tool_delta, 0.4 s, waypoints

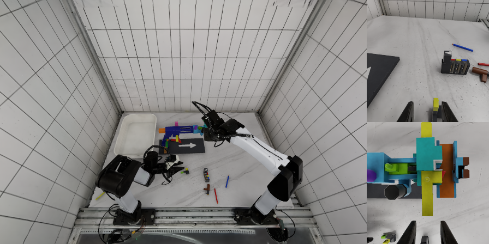R 149 667 470, -5 85 52, 100 4 3, 26. L -10 810 359, 94 26 23, 24 -1 -97, 26. Camera 893, 0 76 65, 100 0 0

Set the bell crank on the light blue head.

R500500500500500500501 L501509502495501502501
